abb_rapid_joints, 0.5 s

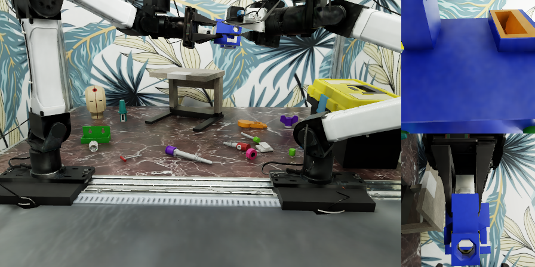R joints 58 23 40 -22 21 -80, 176 -149 348, 80 60 -8, 17 -9 98, 41. L joints -40 92 69 19 62 -96, 236 -86 338, -22 -97 -4, 18 -8 98, 26. Camera -658 -73 354, 95 4 -32, 4 -100 0
T_ROB_R: MoveAbsJ [58.1,22.7,40.4,-21.7,20.9,-79.8], vmax, fine, tool0;
T_ROB_R: g_MoveTo 41.1;
T_ROB_L: MoveAbsJ [-39.6,92.1,68.8,18.9,62.3,-96.4], vmax, fine, tool0;
T_ROB_L: g_MoveTo 26.0;

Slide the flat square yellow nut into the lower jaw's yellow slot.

T_ROB_R: MoveAbsJ [59.6,21.0,40.5,-24.9,25.8,-79.0], vmax, fine, tool0;
T_ROB_R: g_MoveTo 41.5;
T_ROB_L: MoveAbsJ [-39.6,92.2,68.8,18.9,62.2,-96.4], vmax, fine, tool0;
T_ROB_L: g_MoveTo 0.0;
